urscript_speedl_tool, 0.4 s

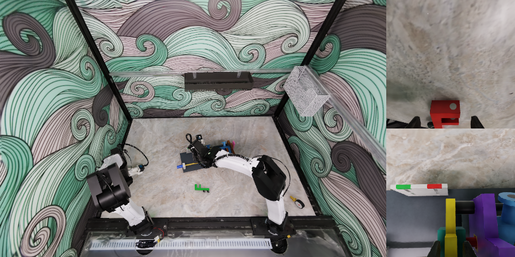R 23 811 476, -13 79 61, 98 0 20, 22. L -408 874 323, -20 97 -15, 62 1 -78, 50. Camera 905, -2 77 64, 100 2 0

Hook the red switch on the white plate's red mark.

speedl(in_tool([0.000, 0.000, 0.000, 0.00, 0.00, 0.00]), a=5) # right
rq_move(193) # right
speedl(in_tool([-0.002, 0.000, 0.023, 0.00, 0.00, 0.00]), a=5) # left
rq_move(121) # left
